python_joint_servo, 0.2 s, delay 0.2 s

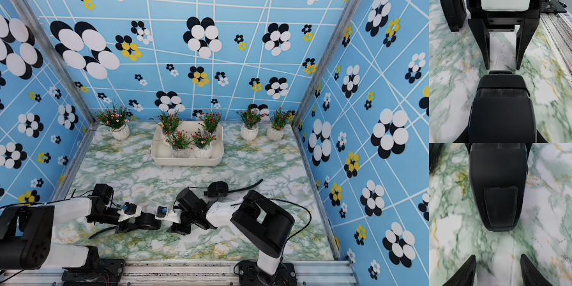R joints 57 101 42 9 -25 -25, 161 60 21, -3 71 -70, 100 1 -2, 50. L joints 2 82 23 -31 60 90, 161 162 41, 1 -87 -50, -100 -3 2, 43. Camera -101 -96 873, 62 -1 -78, 2 -100 3
right.servo_j([0.987, 1.767, 0.724, 0.164, -0.435, -0.443])
right.gripper.move(0.050)
left.servo_j([0.031, 1.428, 0.393, -0.540, 1.041, 1.565])
left.gripper.move(0.043)

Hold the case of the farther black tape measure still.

right.servo_j([0.972, 1.729, 0.707, 0.177, -0.440, -0.450])
left.gripper.move(0.000)
